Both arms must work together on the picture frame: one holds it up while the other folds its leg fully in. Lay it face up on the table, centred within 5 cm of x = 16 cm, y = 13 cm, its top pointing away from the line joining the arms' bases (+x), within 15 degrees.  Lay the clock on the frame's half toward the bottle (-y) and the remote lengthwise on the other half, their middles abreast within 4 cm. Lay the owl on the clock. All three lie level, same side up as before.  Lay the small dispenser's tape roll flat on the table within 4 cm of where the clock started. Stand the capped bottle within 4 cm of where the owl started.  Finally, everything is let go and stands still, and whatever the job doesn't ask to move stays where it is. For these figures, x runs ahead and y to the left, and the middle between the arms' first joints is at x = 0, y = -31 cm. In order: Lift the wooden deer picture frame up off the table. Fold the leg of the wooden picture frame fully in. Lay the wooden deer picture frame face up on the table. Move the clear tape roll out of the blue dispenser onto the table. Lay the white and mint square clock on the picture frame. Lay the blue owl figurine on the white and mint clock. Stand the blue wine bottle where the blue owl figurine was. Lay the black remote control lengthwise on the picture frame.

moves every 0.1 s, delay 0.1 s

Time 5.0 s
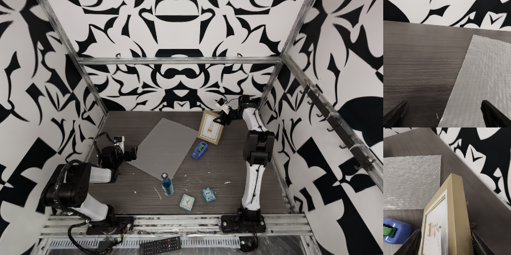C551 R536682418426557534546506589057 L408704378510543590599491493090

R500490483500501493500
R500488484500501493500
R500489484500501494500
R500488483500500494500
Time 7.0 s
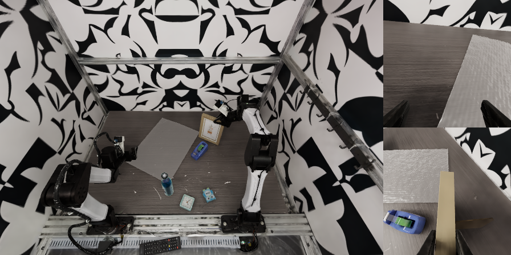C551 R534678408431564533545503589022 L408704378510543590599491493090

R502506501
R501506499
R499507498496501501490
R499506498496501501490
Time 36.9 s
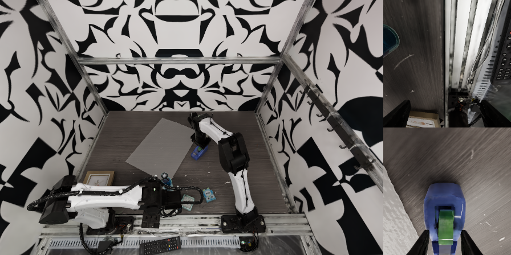C551 R514708381507599507575499434037 L460697289483598504498504400087

L555506494492515491500
L554508499493515491500
L552509501493514492500
L548511508494514492500
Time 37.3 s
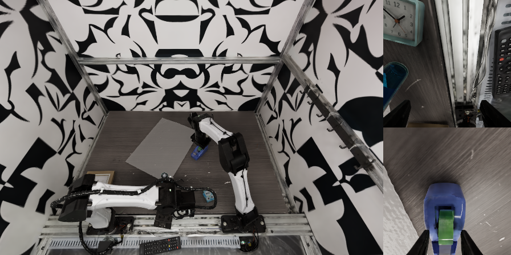C551 R514708381507599507575499434037 L474700290486599504485502401087

L545511515494512492500
L542511518494511493500
L534507512495509493500
L529506509495509493500
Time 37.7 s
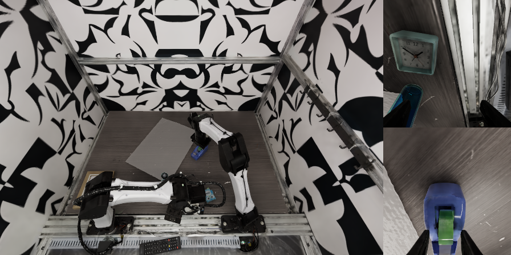C551 R514708381507599507575499434037 L484704296488599504476501403087

L525505509495508494500
L525505510495506494500
L524506510495505494500
L521505506495505494500
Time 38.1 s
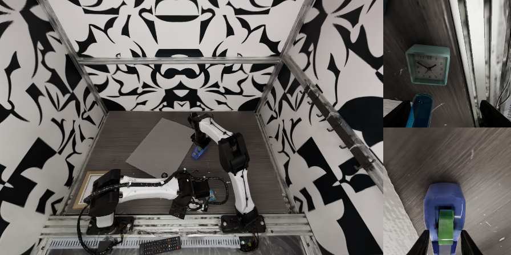C551 R514708381507599507575499434037 L488706300489599504471501404087

L520504504495505494500
L519503504496504494500
L519503504496504494500
L519503504496503494500
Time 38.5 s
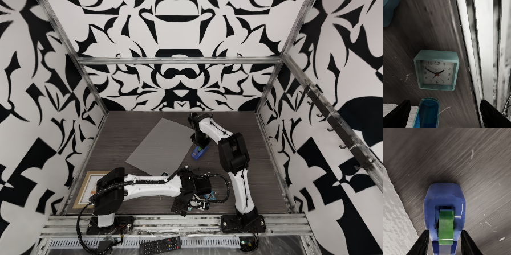C551 R514708381507599507575499434037 L490707303490599504468501405087

L519503504496503495500
L517502502496502495500
L515501499495502495500
L512500498495502495500
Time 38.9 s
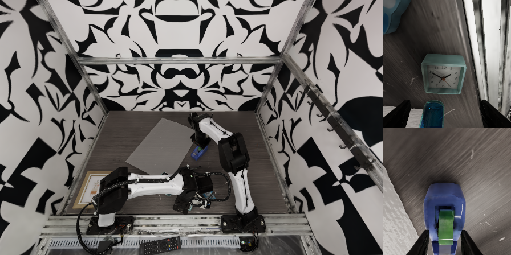C551 R514708381507599507575499434037 L492708305490599505467501406087

L512500497495502495500
L513500497496501495500
L513500497496501495500
L511500497496501495500
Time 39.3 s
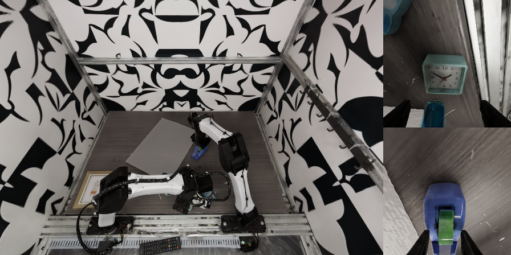C551 R514708381507599507575499434037 L492708305490599505466501406087

L508501497496501496500
L504501497497501498500
L502501497
L501500498
